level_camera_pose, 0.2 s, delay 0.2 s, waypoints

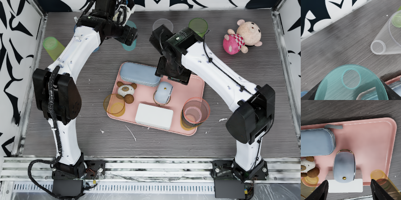R 56 719 322, -2 100 8, 96 4 -29, 64. L -117 730 533, 35 80 49, 82 0 -57, 78. Camera 873, -3 95 31, 100 3 0
R514680330498600508596504471064 L471682383535580549582500443078

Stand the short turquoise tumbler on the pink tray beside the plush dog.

R525680341489598515599512490044 L475672373541577549576501435071
